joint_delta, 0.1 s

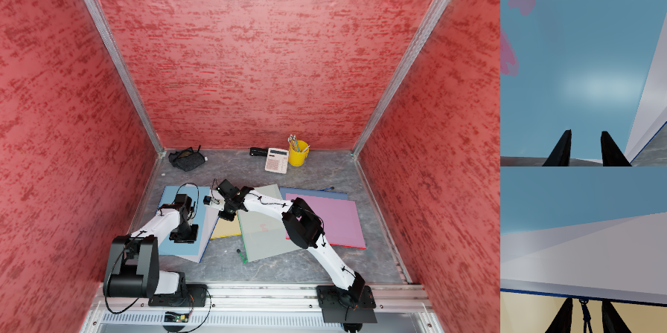R joints 53 142 115 -36 -11 -25, 325 175 20, 13 46 -88, 98 -18 5, 25. L joints 0 80 40 -50 0 0, 196 301 32, -1 0 -100, -1 -100 0, 26. Camera -120 52 904, 64 0 -77, 1 -100 1

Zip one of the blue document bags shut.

R500500501499500500496 L500500500500500500499
